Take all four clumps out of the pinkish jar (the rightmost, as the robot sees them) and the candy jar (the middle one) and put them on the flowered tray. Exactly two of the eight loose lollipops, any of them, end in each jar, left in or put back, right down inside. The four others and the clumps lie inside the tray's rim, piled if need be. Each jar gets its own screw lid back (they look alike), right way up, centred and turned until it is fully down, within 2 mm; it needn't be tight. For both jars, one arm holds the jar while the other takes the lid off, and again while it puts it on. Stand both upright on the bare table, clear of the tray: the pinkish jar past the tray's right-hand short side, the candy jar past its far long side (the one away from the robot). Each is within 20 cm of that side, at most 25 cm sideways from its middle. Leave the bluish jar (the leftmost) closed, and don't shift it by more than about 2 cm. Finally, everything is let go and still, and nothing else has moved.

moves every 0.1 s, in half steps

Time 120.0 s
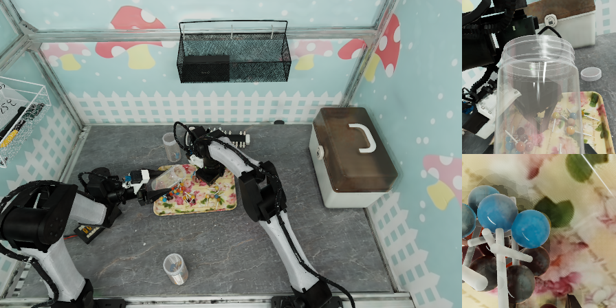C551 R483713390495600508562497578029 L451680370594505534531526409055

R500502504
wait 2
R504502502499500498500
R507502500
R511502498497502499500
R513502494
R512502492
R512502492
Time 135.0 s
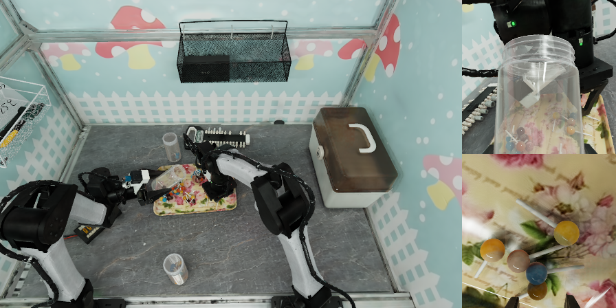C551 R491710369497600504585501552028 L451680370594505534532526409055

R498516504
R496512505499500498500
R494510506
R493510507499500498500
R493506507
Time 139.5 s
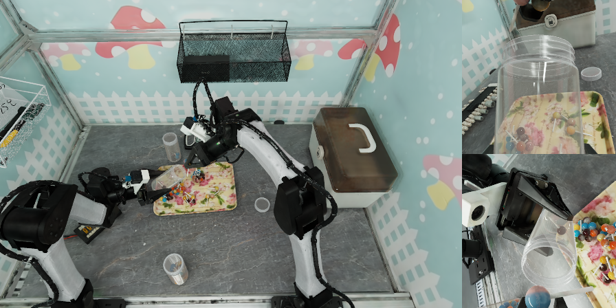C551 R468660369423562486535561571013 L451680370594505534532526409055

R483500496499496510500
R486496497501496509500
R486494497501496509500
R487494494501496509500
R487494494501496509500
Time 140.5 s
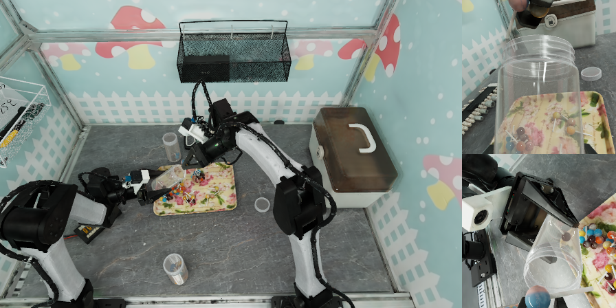C551 R466661369420558484532562572013 L451680370594505534532526409055

R502494499
R502496499
R502496499
R502496499
R502496499
R502496499
R502496499
R502494499
R514484500
R526474500
R540496503502506484500
R548518505505510471500
R554546510509516459500
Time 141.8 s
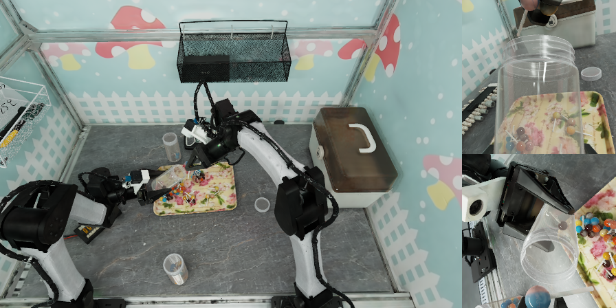C551 R469662368424563485537561570013 L451680370594505534532526409055

R559568514511518450500
R564586514509520444500
R564592518507524441500
R564592518509524440500
R561590517509524440500
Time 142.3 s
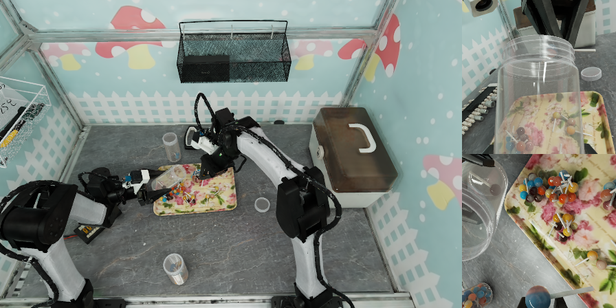C551 R479677369446584494561544566013 L451680370594505534532526409055

R561588517510524441500
R562586522511524440500
R563590524511524440500
R564592525510524439500
R560606523508524442500
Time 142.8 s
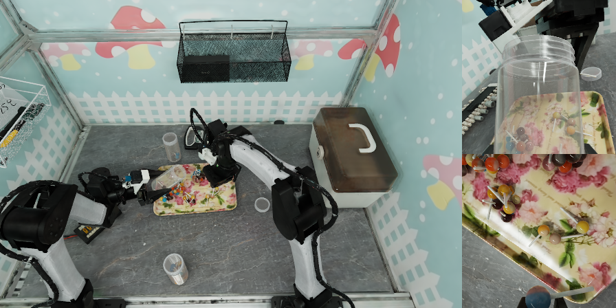C551 R488690370474597504579519559013 L451680370594505534532526409055

R556612521504522447500
R546592516502516458500
R533574517503510472500
R523564514504506481500
R518558510502504484500
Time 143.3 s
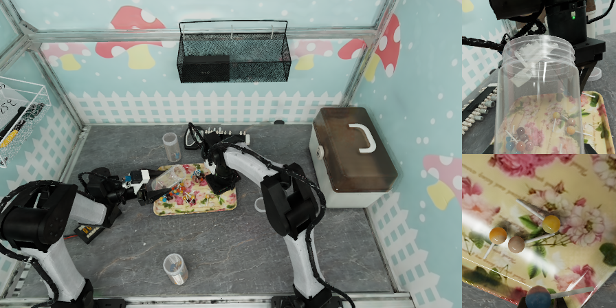C551 R493702371490599506585505553013 L451680370594505534532526409055

R514556507497504485500
R512554507496502486500
R512552504495502484500
R512548504496502486500
R512544504496502486500
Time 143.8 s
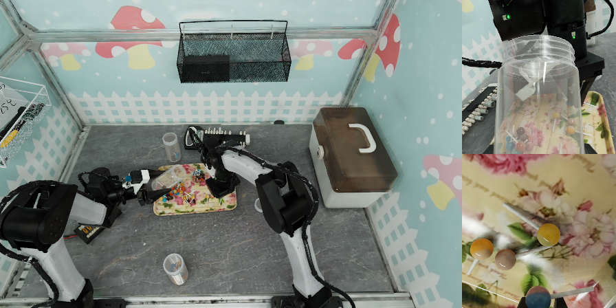C551 R493708371493600503585504552013 L451680370594505534532526409055

R510540505497500488500
R512538504497500488500
R510530505497500488500
R510526505498500489500
R510522505500500488520
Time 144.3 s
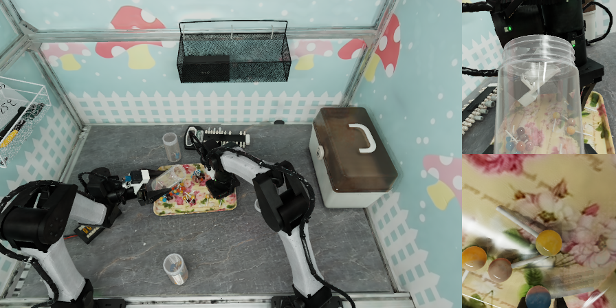C551 R493711371494600502585504552017 L451680370594505534532526409055

R510520505500500488520
R512520507500500488513
R512520507498500489500
R512518504499500491500
R508510502498500494500
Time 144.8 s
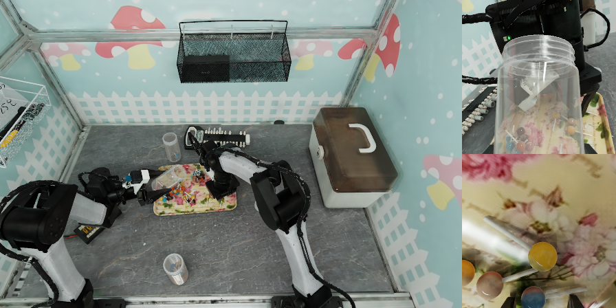C551 R493713372497600502585502552032 L451680370594505534532526409055

R508502497
R507502493
R506502491
R507502488
R507502488
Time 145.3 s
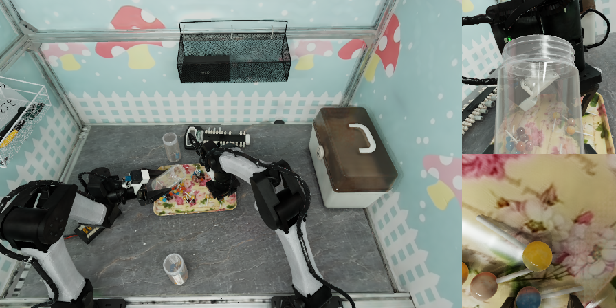C551 R494714372498600502585500552032 L451680370594505534532526409055

R507502488
R505498492
R505498492
R505498492
R505498492
R505498492
R503498493
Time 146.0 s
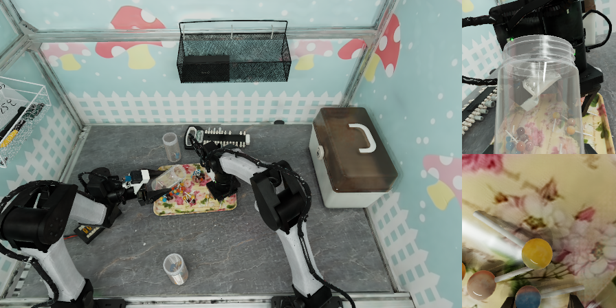C551 R494714372498600503585500552032 L451680370594505534532526409055

R503498493
R503498493
R504498495
R502498496
hold
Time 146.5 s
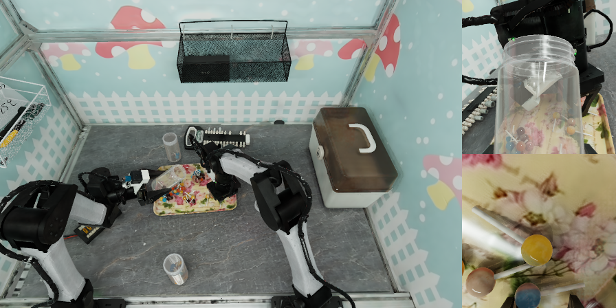C551 R495714371498600502585500552032 L451680370594505534532526409055

hold
hold
R499498503
R497498507
R497498507
R497498507
